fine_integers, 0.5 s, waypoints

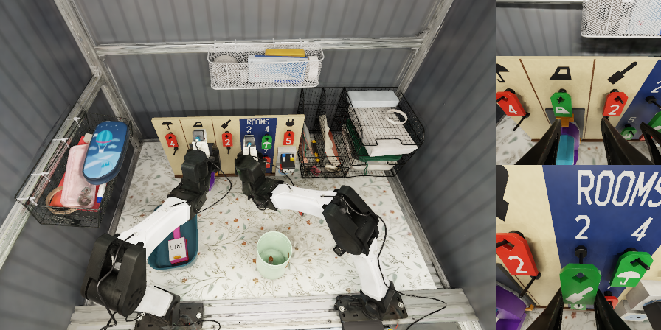R 480 41 215, 98 0 -19, 0 -100 0, 35. L 459 185 274, 98 -2 -17, -2 -100 0, 50. Camera -112 57 900, 61 -1 -79, -4 -100 -2
48040,4125,21469,24245,11,19918,3518,45907,18512,27423,23987,-277,20123,4972

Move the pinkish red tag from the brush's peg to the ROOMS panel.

43385,-1400,25102,27028,2228,20235,0,47046,11650,23887,24155,-400,19873,5040
